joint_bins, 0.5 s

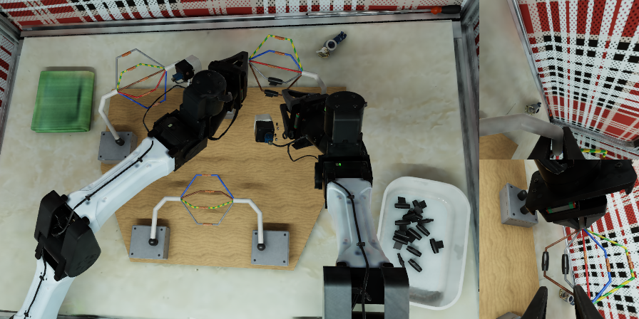R joints -1 96 53 11 -34 -78, 456 -221 158, 73 54 -43, 60 -19 78, 25. L joints -43 145 123 1 -18 -99, 555 -134 154, 86 -37 -35, 33 -11 94, 10. Camera 123 -238 942, 26 14 -95, 0 -99 -14

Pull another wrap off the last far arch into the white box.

129 137 132 134 128 129 75 128 128 128 128 128 128 0
